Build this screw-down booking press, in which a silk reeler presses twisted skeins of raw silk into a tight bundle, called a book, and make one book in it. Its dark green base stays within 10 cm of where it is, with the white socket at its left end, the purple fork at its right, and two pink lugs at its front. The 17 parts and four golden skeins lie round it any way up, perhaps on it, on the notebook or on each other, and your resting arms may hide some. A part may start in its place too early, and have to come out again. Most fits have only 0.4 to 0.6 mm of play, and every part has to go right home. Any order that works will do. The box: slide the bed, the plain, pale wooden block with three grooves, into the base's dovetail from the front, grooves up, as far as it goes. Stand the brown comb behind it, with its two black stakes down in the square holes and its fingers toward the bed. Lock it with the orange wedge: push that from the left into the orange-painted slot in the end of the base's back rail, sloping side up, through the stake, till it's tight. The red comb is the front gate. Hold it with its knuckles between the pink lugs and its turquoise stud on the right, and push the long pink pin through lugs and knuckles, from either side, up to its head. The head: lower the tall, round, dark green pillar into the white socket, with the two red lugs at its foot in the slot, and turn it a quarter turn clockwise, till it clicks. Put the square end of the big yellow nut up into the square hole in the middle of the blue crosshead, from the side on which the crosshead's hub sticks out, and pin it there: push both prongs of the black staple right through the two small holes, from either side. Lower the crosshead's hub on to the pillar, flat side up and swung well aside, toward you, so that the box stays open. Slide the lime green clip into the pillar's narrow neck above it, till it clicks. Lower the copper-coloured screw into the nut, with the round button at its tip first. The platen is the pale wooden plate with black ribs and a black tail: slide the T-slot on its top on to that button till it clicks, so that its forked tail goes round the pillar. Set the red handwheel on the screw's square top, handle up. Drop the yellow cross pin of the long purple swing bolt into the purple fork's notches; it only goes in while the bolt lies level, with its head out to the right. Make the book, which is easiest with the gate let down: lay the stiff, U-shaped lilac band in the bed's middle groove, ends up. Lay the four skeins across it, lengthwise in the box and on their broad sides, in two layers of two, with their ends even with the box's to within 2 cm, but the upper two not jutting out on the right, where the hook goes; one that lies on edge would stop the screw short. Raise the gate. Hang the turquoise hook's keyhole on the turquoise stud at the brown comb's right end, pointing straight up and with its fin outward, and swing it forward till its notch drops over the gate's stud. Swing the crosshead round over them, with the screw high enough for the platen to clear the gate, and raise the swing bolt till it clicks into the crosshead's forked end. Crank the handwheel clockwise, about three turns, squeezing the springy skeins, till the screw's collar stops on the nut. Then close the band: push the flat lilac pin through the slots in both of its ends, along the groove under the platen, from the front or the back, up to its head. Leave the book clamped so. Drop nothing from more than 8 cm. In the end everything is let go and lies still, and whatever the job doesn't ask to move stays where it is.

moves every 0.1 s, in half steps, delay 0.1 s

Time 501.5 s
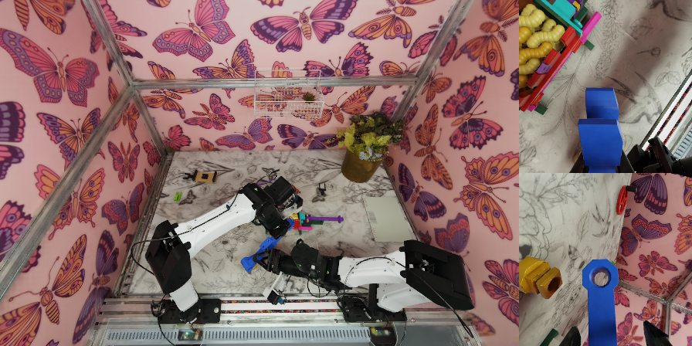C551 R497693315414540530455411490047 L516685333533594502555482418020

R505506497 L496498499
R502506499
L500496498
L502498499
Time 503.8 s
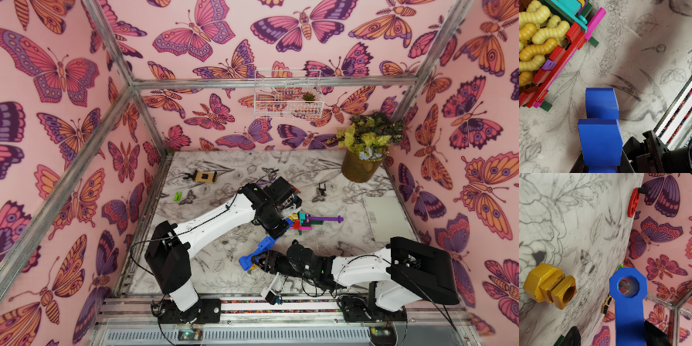C551 R496698316415544529451413490047 L515685334531595503555484418020

R485486502
R491492502
hold
hold
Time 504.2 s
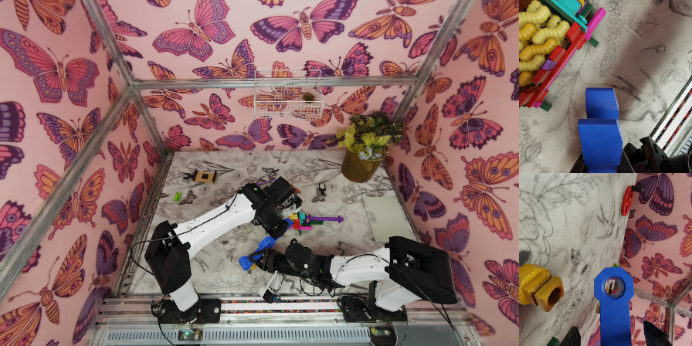C551 R494696316414542530453412490047 L515685334531595503555484418020

hold
R500500500500500500460
R500500500500500500460
R500500500500500500472
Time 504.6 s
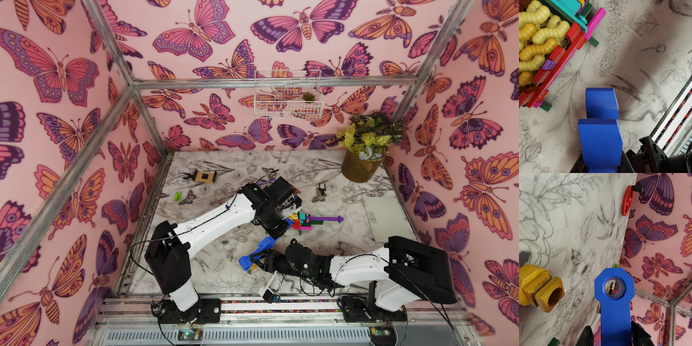C551 R494696316414542530454412490024 L515685334531595503555484418020

R500502498500500498481
R502502499500500498481
R502502500500500498481
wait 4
L500500500500500498514
L500500500500500500508
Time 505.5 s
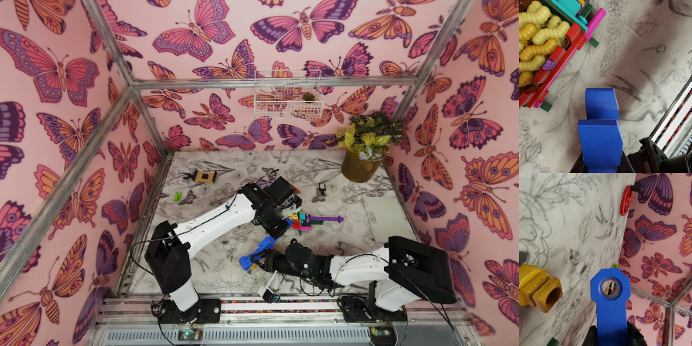C551 R494696316414542530454412490020 L515685334532595503555484418020

L500500500500500500507
R498494500
R496488501
R496488501
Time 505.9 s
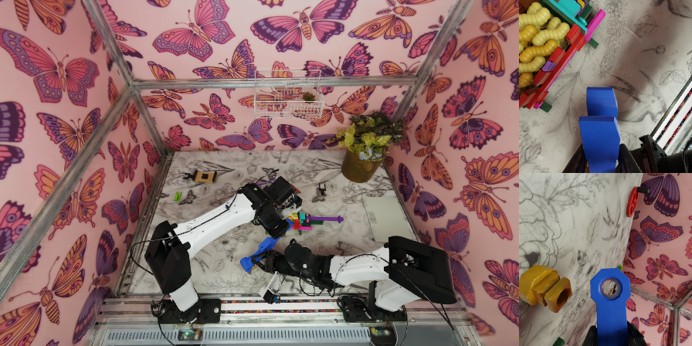C551 R494698316415545529451413491020 L516685334532595503555484418028

R496488501503500505490
R493488502496504507490 L492482498
R489486501488506507490 L484464498
R485486502477512509490 L476440496
R481488501467516508490 L465426493
R480496497457520507490 L441428487497494503500
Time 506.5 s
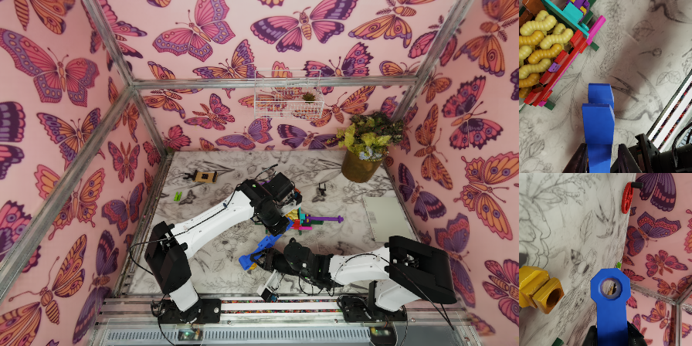C551 R493695317415543530454411497020 L515679335533594504556484418028

R483506494451522504490 L421438480496486507500
R491514494461518500490 L431464478494488509500
R493520496461518498490 L425490479494480509500
R493522496459518498490 L418510483493470511500
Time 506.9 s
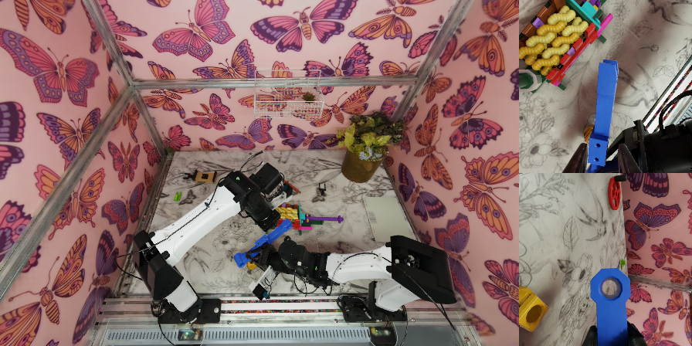C551 R490693317415544531460410516020 L507670334533594505560484422028

R491520494465516499490 L423518486495470511500
R489514493463516501490 L417520487495464511500
R489514493461518500490 L414522488496462509500
R489514495465516499490 L421524492495466511500
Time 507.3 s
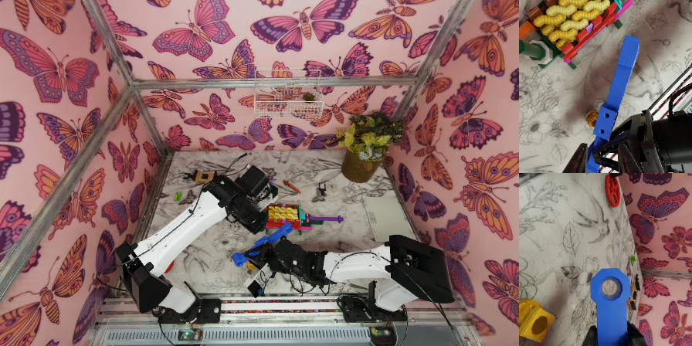C551 R488693317417547530463413533020 L496670331530595507571483432028

R489514495463518501490 L419522494498464510500
R489516493459518500490 L415524493497462512500
R492518492463516499490 L422526490495466511500
R489514493461516500490 L418522489497464512500
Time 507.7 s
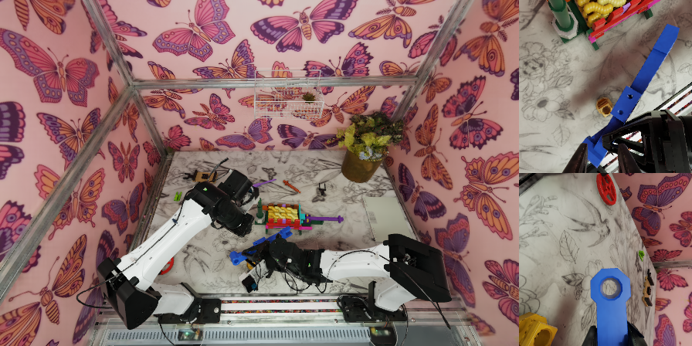C551 R486693317418550530469419549020 L484672330527596511583483446028

R490516491459518500490 L414524488495462511500
R490516491465514499490 L422526488495466511500
R490516491463516501490 L417526487495464513500
R488516491459518500490 L413528484493464513500
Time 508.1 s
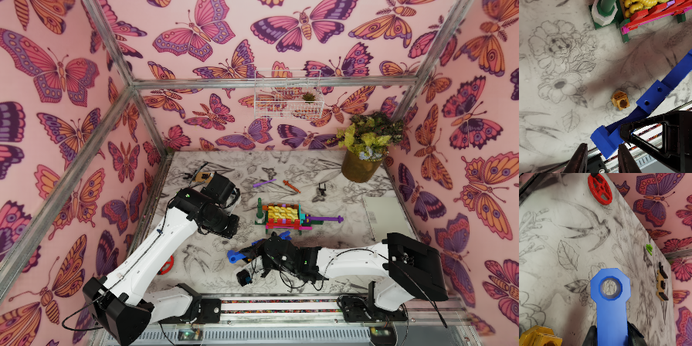C551 R484693317420552529475427563020 L473673330523596516591484463028

R490516489463514499490 L423528484493468513500
R488514489461516500490 L416526482493466513500
R490514489458516502490 L414528480493464513500
R490516489463514499490 L422526482493468513500
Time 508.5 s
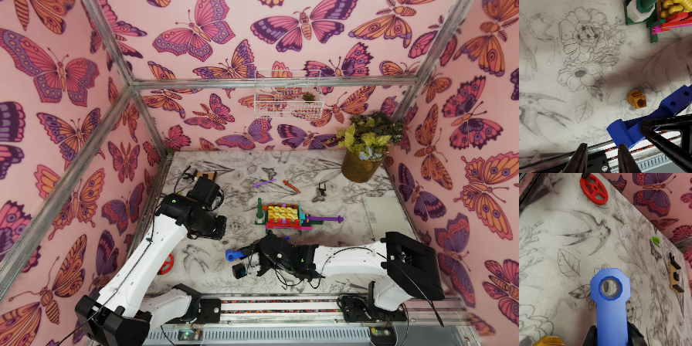C551 R482692318421554528483437576020 L462675329518597518597485480028

R488516489461514500490 L419526479491468512500
R486514488458516502490 L415528478491466512500
R489516487463512501490 L425528479489472510500
R489516487461514500490 L423528478491472512500
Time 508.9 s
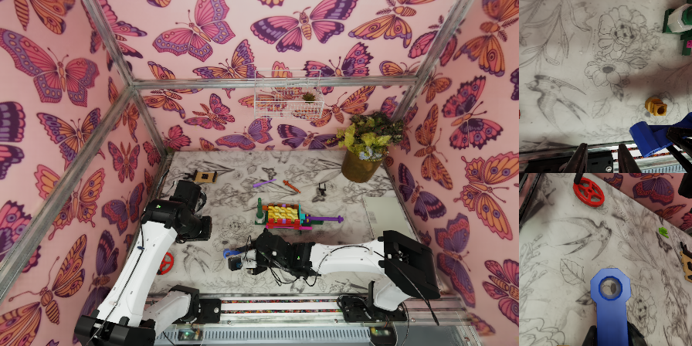C551 R480692317422556526492449586020 L450677329512597521599487501028

R488516489456516501490 L421528478491472512500
R490516489463514501490 L429526478491476510500
R490528489463512501490 L424526476491474510500
R492540490463512499490 L422526476489474510500
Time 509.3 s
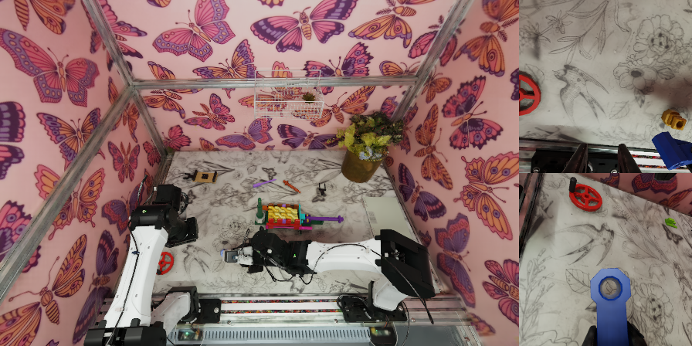C551 R478692317422558523500462593020 L438679327507598521597489520028

R492540490468510498490 L432526476489478510500
R494546490476506498490 L429526478489476510500
R496546491484502500490 L425528479489474510500
R496540493489500501490 L433528481490478508500
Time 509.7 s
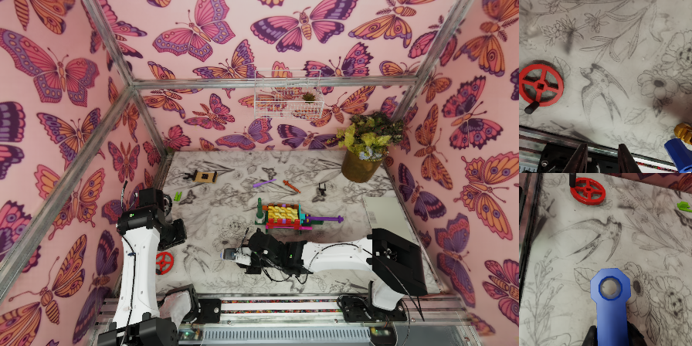C551 R477697316423561520504473596020 L427681325501598520593491536028

R498532491492500500490 L428530482488476507500
R504526491494500500490 L426530483488474507500
R504522491494498499490 L434528485490476508500
R506524491494498499490 L438526484490478508500
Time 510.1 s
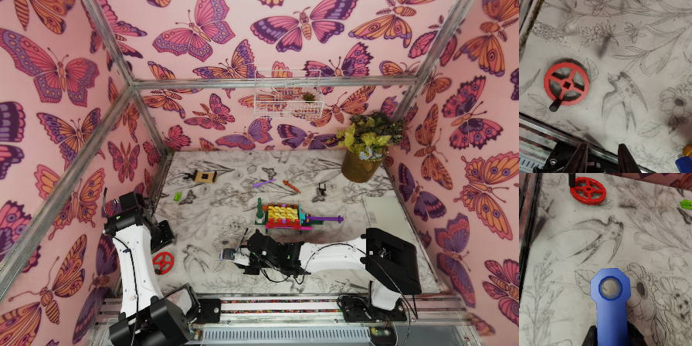C551 R476699316422560520505474597020 L416683323496598517585494553028

R508524492493498496490 L446524484490482508500
R506524491493498496490 L448524485490482506500
R506524491495498497490 L453522484490484506500
R506518493 L466518487491490504500
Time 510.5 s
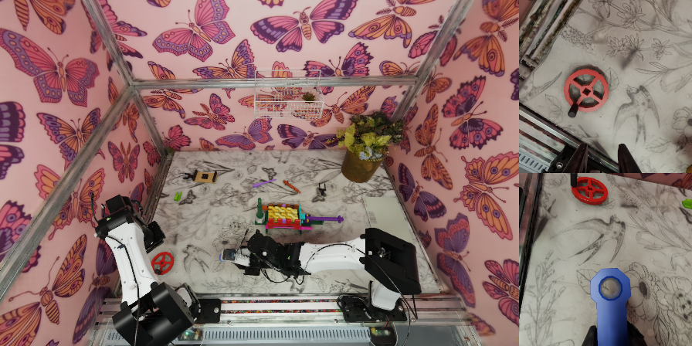C551 R476700315422560519505476597020 L408685322492599515578496563028

R505510497 L472516487491494504500
L476516488493494504500
R498496501 L474514487493494504500
R498496501 L474514487493494504500
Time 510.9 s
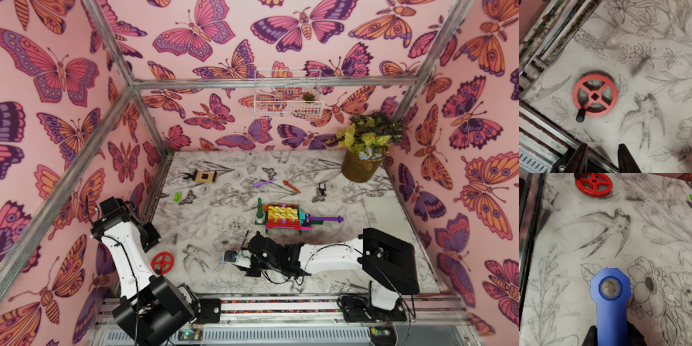C551 R477702315423561518504477597020 L404686322491599515574497567028

L476516488491494502500
L476514488491494502500
L482512489491496502500
L486508490493498504500
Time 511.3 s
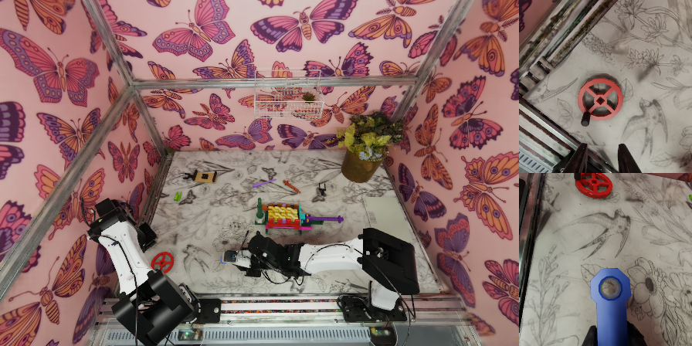C551 R477702315423561518504477597020 L401687321490599513571497570028

L490506491493500504500
L492506492493500504500
L494506490493500502500
L494506490493500502500
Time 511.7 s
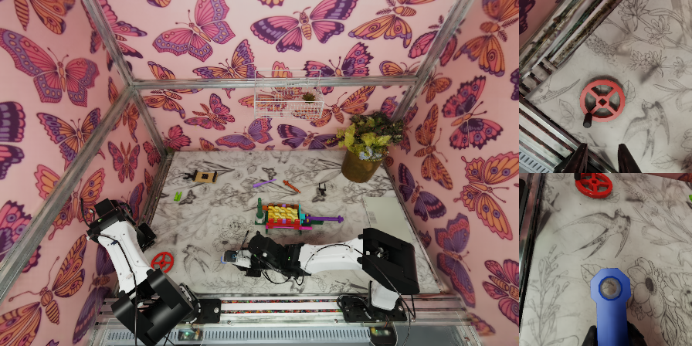C551 R477702315423561518504477597020 L400687321490599513571498571028

L496506493
L498506493
L499504496
L501502496
